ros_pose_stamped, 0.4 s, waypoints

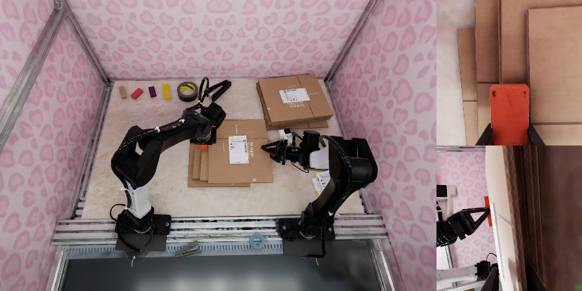R 307 -161 60, 28 92 -26, -10 -24 -97, 26. L 342 96 69, 33 3 -94, 2 -100 -2, 29. Camera -158 34 941, 48 0 -88, 3 -100 1
right_pose: {position: {x: 0.3073, y: -0.1609, z: 0.0599}, orientation: {x: -0.784, y: 0.124, z: -0.082, w: 0.603}}
right_gripper: {position: 0.0259}
left_pose: {position: {x: 0.3420, y: 0.0964, z: 0.0689}, orientation: {x: -0.986, y: -0.006, z: -0.168, w: 0.013}}
left_gripper: {position: 0.0287}

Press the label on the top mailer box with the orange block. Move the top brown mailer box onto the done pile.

right_pose: {position: {x: 0.3082, y: -0.1607, z: 0.0628}, orientation: {x: -0.782, y: 0.120, z: -0.084, w: 0.606}}
right_gripper: {position: 0.0245}
left_pose: {position: {x: 0.3379, y: 0.1046, z: 0.0795}, orientation: {x: -0.987, y: -0.012, z: -0.158, w: 0.006}}
left_gripper: {position: 0.0117}
